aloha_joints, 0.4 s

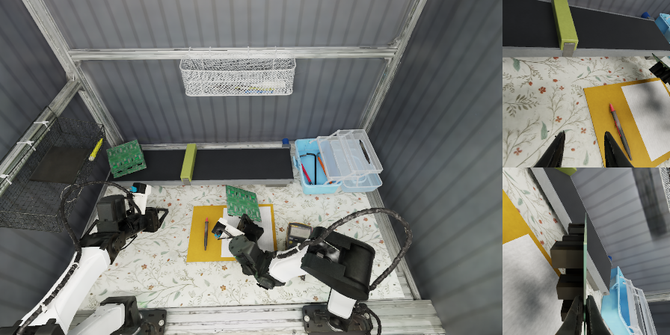R joints 63 98 32 45 55 -43, 286 -37 123, 97 10 -23, 25 -47 85, 2. L joints 1 58 33 -15 23 -3, 303 245 153, 70 -38 -60, -25 -92 29, 35. Camera -118 -56 891, 63 -1 -78, -3 -100 -1
[0.022, 1.014, 0.568, -0.259, 0.406, -0.052, 0.38, 1.094, 1.719, 0.555, 0.787, 0.965, -0.746, 0.03]

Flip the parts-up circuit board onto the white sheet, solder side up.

[0.063, 0.904, 0.465, -0.386, 0.283, 0.302, 0.42, 1.255, 1.761, 0.413, 0.924, 1.201, -1.138, 0.00]
